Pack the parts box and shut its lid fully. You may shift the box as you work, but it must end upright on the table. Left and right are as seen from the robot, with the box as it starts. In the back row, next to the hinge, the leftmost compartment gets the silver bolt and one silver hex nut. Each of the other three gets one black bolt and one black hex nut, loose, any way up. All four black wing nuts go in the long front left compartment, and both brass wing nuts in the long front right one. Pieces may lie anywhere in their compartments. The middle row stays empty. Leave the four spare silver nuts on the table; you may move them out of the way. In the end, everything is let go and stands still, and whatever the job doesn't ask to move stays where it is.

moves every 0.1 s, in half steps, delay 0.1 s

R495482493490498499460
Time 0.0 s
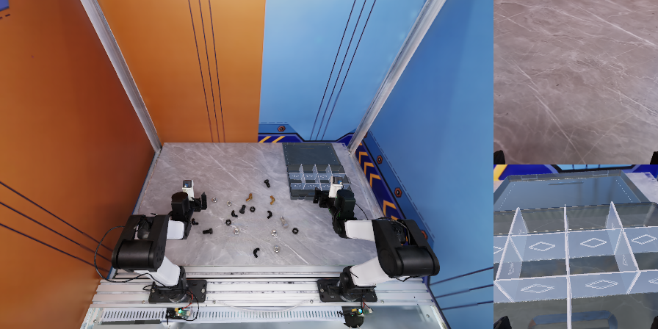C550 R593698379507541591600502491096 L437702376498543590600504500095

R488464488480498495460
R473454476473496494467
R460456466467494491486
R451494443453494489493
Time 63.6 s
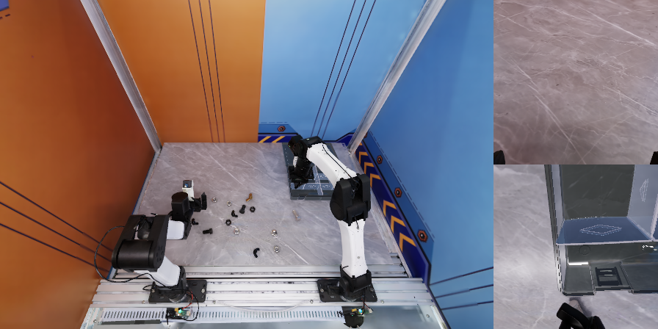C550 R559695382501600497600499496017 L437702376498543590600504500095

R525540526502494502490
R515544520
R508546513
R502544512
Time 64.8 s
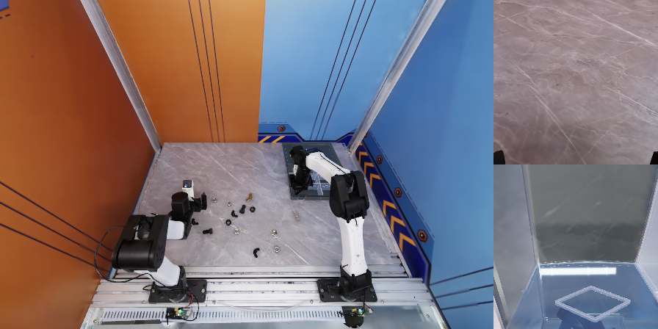C550 R563713384501600497600499500017 L437702376498543590600504500095

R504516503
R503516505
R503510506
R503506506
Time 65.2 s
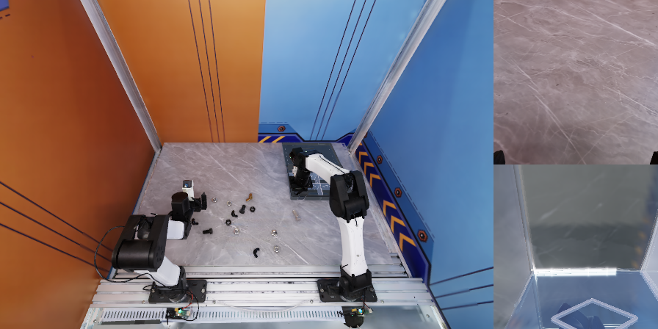C550 R563715384501600497600499500017 L437702376498543590600504500095

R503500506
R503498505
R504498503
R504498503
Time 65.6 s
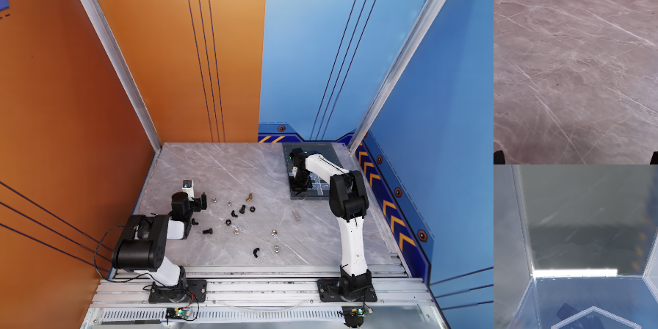C550 R563716384501600498600499500017 L437702376498543590600504500095

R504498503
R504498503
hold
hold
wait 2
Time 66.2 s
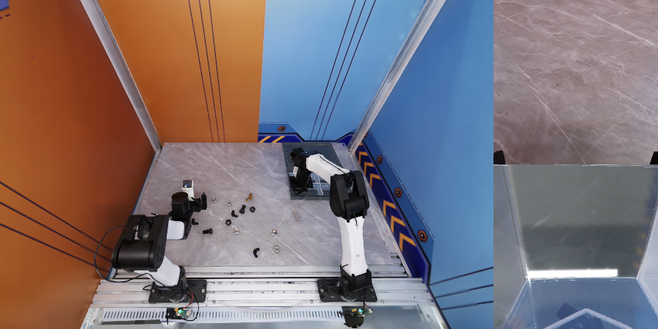C550 R563716384500600498600500500017 L437702376498543590600504500095

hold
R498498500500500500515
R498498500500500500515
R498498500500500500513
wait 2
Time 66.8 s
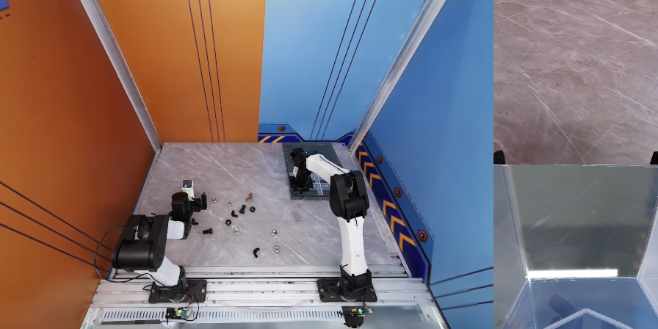C550 R563716384500600498600500500030 L437702376498543590600504500095

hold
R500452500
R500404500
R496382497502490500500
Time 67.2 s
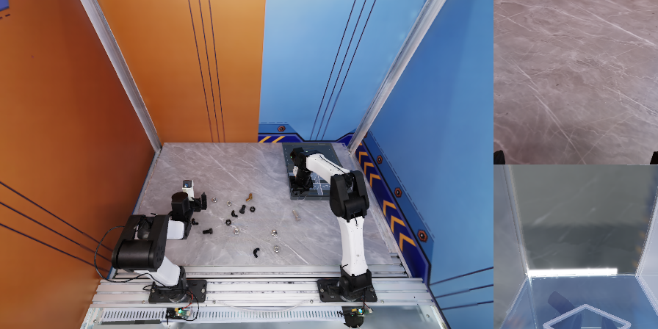C550 R563714384501600498600499500030 L437702376498543590600504500095

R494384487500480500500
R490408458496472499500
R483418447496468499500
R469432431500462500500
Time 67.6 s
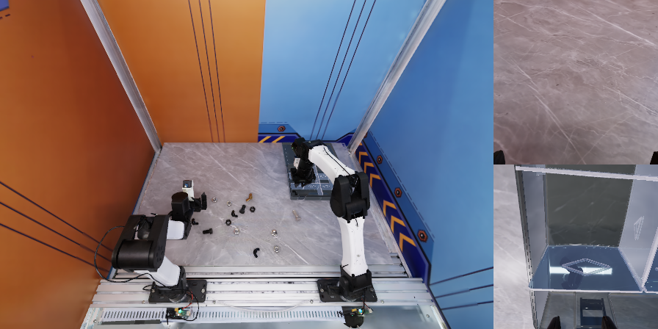C550 R563701385501600498600500505030 L437702376498543590600504500095

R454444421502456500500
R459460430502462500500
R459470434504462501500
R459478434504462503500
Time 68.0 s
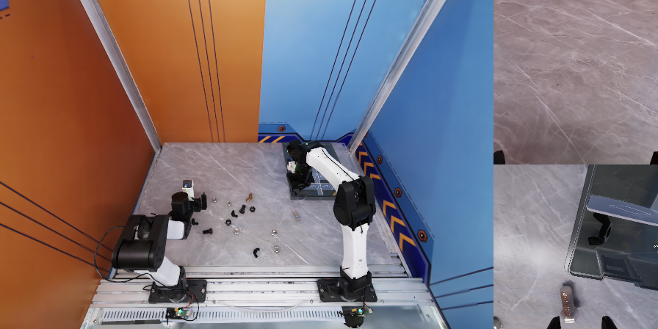C550 R557695374501600496597500524030 L437702376498543590600504500095

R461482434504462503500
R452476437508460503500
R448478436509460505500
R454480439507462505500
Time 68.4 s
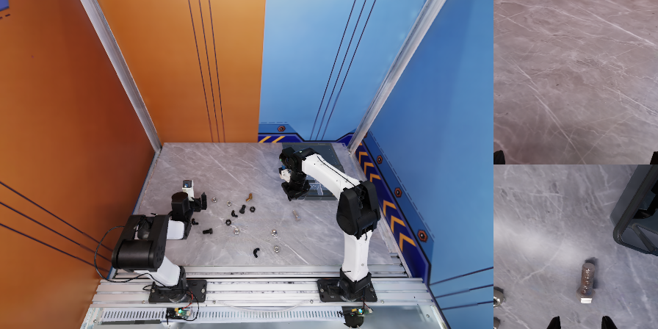C550 R550695363503600495591500541030 L437702376498543590600504500095

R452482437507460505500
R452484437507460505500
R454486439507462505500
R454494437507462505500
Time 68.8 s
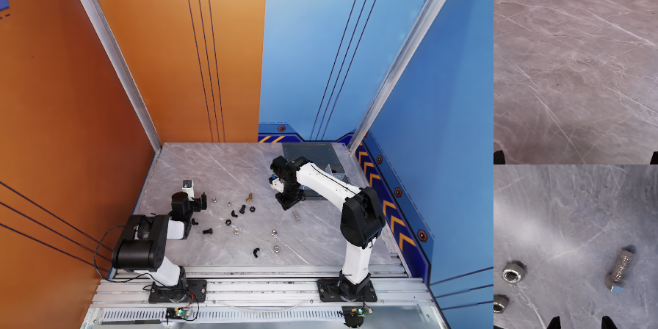C550 R543695352503600496582500558030 L437702376498543590600504500095

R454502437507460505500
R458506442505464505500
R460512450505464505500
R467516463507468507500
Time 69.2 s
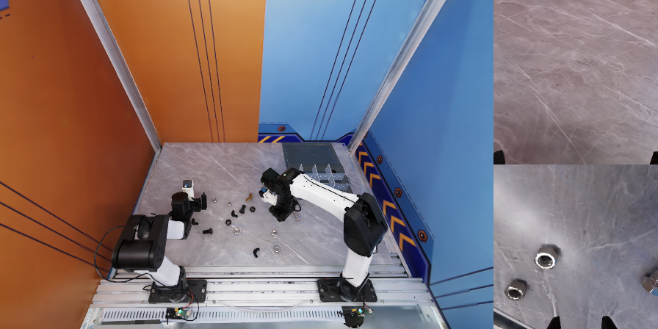C550 R536698341504600496569500572030 L437702376498543590600504500095

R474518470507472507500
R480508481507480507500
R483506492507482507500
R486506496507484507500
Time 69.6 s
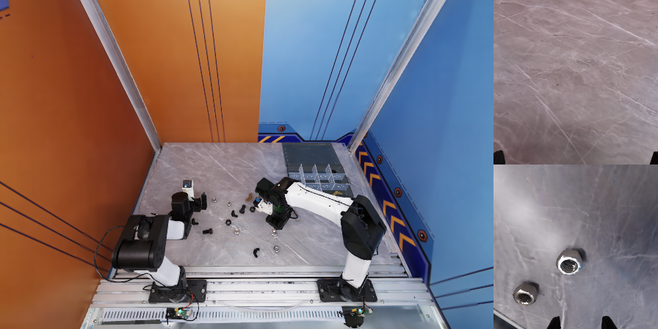C550 R533702336504600496561500580030 L437702376498543590600504500095

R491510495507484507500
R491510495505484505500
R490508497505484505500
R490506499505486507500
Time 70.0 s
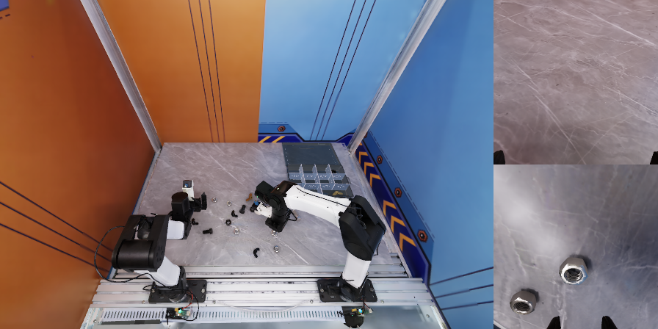C550 R532705336504600497556500583030 L437702376498543590600504500095

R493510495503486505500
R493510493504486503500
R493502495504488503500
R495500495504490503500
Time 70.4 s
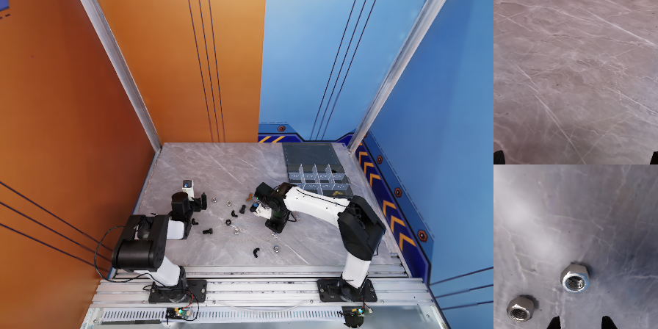C550 R532707336502600498553500585030 L437702376498543590600504500095

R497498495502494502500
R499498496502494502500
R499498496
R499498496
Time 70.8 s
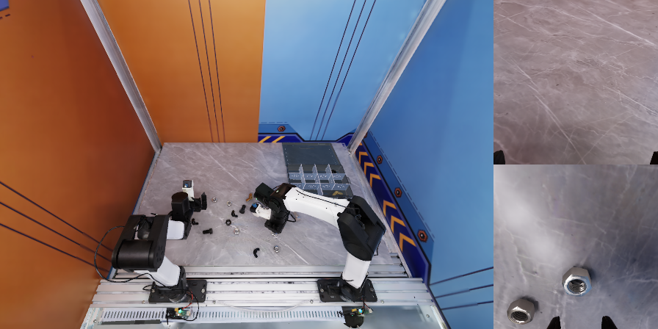C550 R531708336502600498552500586030 L437702376498543590600504500095

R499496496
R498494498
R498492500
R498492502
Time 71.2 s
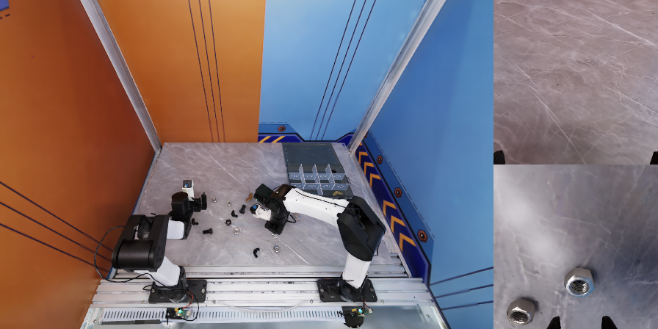C550 R531708335502600499550500587030 L437702376498543590600504500095

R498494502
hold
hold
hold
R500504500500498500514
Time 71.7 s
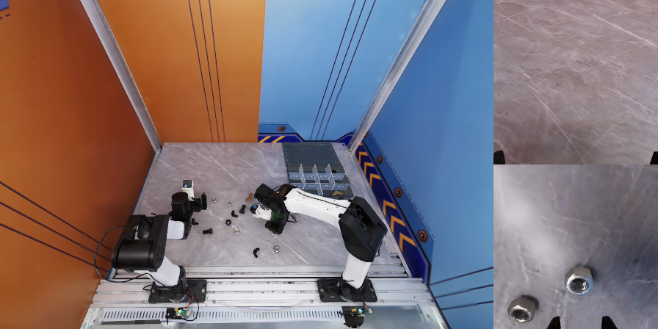C550 R531707335501600499549500587030 L437702376498543590600504500095

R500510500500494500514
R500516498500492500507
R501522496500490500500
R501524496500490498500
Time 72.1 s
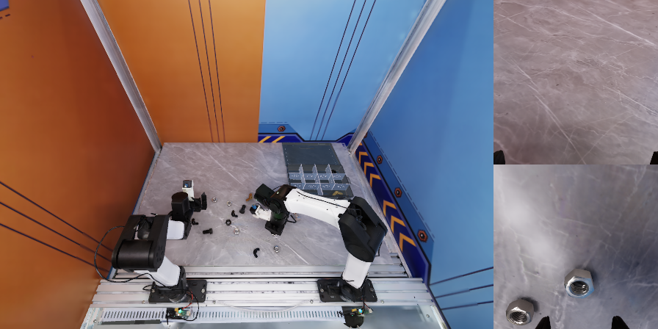C550 R531708335501600499547500588044 L437702376498543590600504500095

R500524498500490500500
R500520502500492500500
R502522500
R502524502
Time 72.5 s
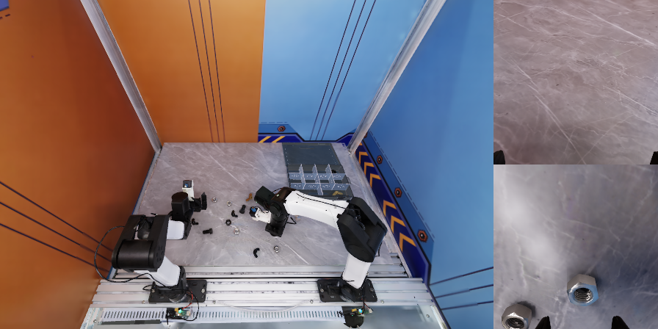C550 R531710335500600500543500590044 L437702376498543590600504500095

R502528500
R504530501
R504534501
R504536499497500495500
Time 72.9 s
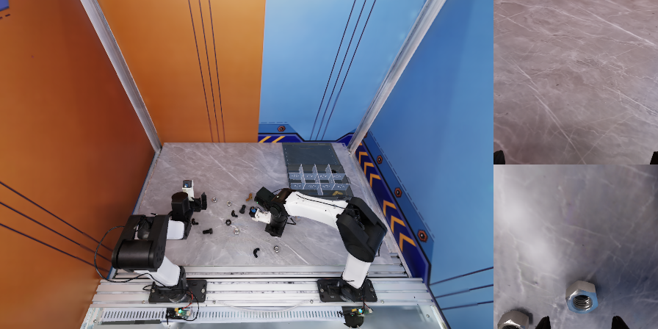C550 R530712335499600501542499591044 L437702376498543590600504500095

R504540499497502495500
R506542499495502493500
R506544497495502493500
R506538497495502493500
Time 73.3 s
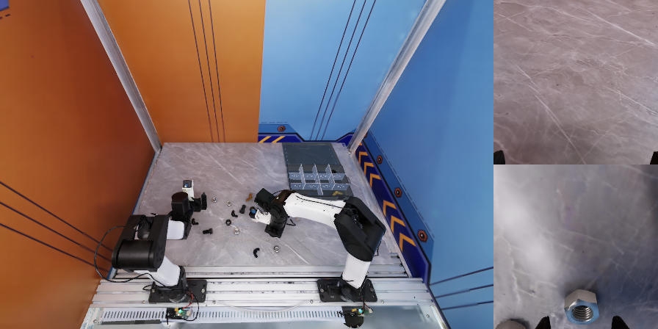C550 R530714335499600501542499591044 L437702376498543590600504500095

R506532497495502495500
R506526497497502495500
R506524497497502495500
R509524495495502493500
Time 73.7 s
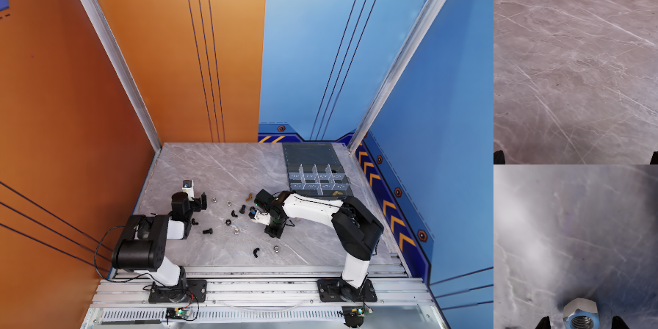C550 R530716335499600501542499591044 L437702376498543590600504500095

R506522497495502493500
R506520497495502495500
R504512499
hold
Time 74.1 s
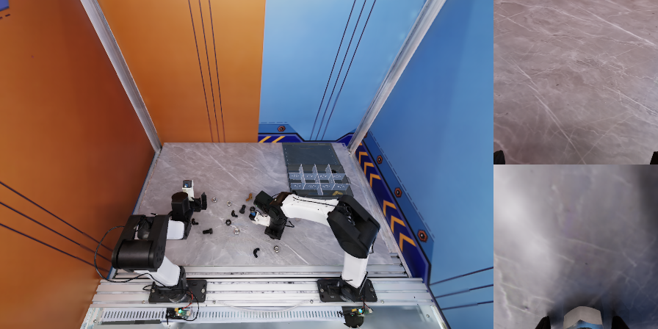C550 R531718334501600499542500591044 L437702376498543590600504500095

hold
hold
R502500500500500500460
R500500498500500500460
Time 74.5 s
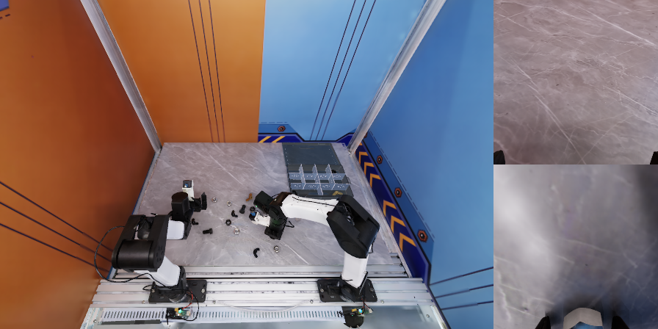C550 R531719335501600499542500591034 L437702376498543590600504500095

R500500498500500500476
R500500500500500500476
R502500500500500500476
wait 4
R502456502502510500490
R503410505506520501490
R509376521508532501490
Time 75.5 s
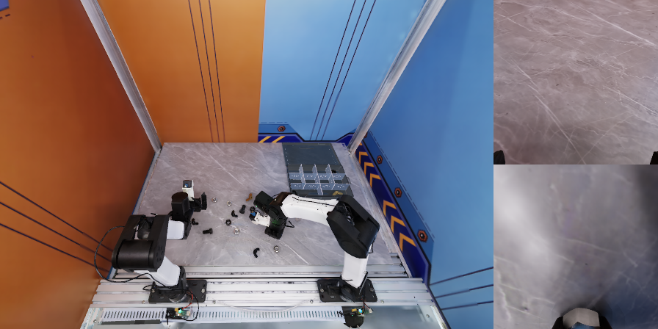C550 R531718334502600499544500590024 L437702376498543590600504500095

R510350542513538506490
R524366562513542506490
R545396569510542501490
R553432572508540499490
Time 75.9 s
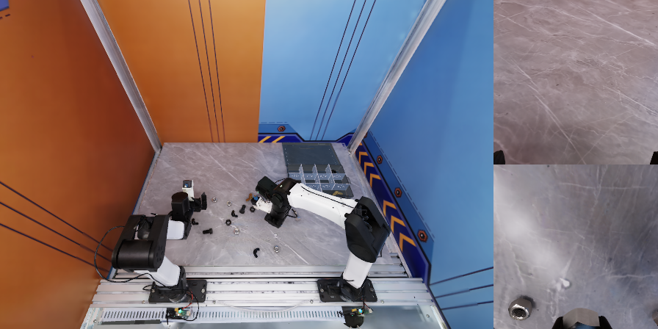C550 R531700341498600504558498581024 L437702376498543590600504500095

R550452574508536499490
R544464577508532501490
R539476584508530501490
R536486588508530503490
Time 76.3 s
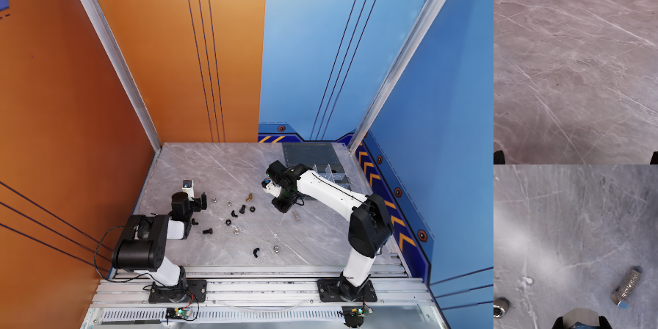C550 R539693353498600508573496568024 L437702376498543590600504500095

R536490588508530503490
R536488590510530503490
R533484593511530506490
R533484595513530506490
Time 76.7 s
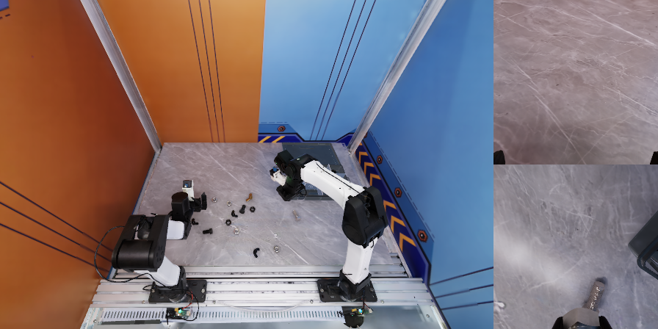C550 R545694366498600510583496556024 L437702376498543590600504500095

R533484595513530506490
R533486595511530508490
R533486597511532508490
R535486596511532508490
